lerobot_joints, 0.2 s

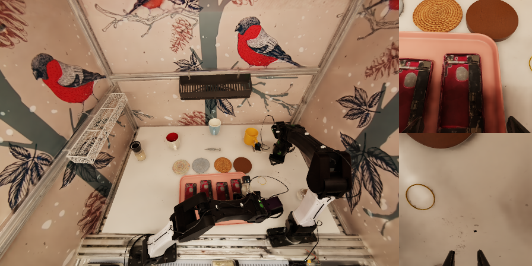R joints -5 101 79 -67 1 -61, 320 -335 101, -1 0 -100, 82 -57 -1, 21. L joints -81 127 95 -46 -43 -75, 184 -133 68, 70 -3 -71, -3 -100 1, 78. Camera -104 80 863, 67 -4 -74, -11 -99 -4
{"right_j1.pos": -5.3, "right_j2.pos": 101.2, "right_j3.pos": 78.8, "right_j4.pos": -67.0, "right_j5.pos": 0.7, "right_j6.pos": -60.7, "right_grip.pos": 23, "left_j1.pos": -81.3, "left_j2.pos": 126.9, "left_j3.pos": 95.4, "left_j4.pos": -46.0, "left_j5.pos": -43.0, "left_j6.pos": -74.8, "left_grip.pos": 84}

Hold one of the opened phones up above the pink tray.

{"right_j1.pos": -5.3, "right_j2.pos": 101.2, "right_j3.pos": 78.8, "right_j4.pos": -67.0, "right_j5.pos": 0.7, "right_j6.pos": -60.7, "right_grip.pos": 23, "left_j1.pos": -81.5, "left_j2.pos": 127.1, "left_j3.pos": 95.5, "left_j4.pos": -47.2, "left_j5.pos": -43.5, "left_j6.pos": -74.9, "left_grip.pos": 84}
